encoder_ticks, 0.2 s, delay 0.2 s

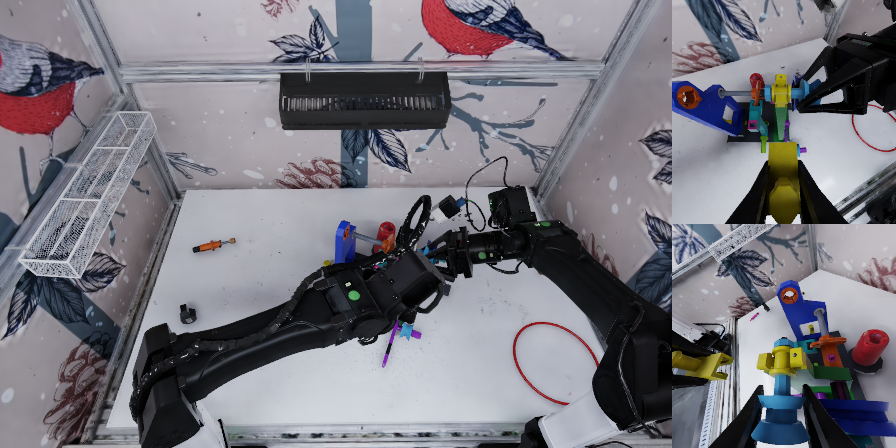R joints 9 89 72 -41 -58 -28, 327 -110 237, 13 89 -44, 86 -32 -39, 39. L joints -64 92 88 -46 -28 -30, 252 -42 260, 67 -29 -68, -40 -92 0, 26. Camera -126 71 876, 65 0 -76, -1 -100 0
2146,3061,2868,1582,1384,1724,39,1317,3094,3046,1527,1728,1702,26

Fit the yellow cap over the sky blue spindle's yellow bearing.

2146,3058,2849,1605,1387,1737,35,1317,3094,3045,1527,1728,1702,21
